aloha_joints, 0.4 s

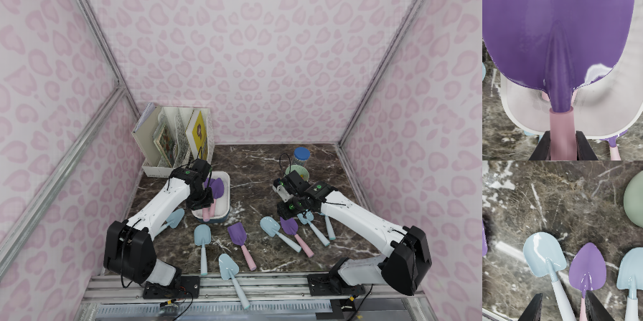R joints 36 79 63 -56 -2 10, 239 -124 140, 23 21 -95, 46 -88 -8, 35. L joints -21 85 70 -66 2 -32, 269 198 135, 12 -10 -99, 20 -97 12, 22. Camera -119 60 894, 64 -2 -77, -2 -100 1
[-0.365, 1.484, 1.225, -1.152, 0.041, -0.560, 0.25, 0.627, 1.372, 1.100, -0.972, -0.027, 0.170, 0.39]

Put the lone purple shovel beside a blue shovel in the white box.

[-0.414, 1.664, 1.340, -1.033, 0.106, -0.464, 0.00, 0.550, 1.251, 0.926, -0.917, -0.058, 0.028, 0.39]
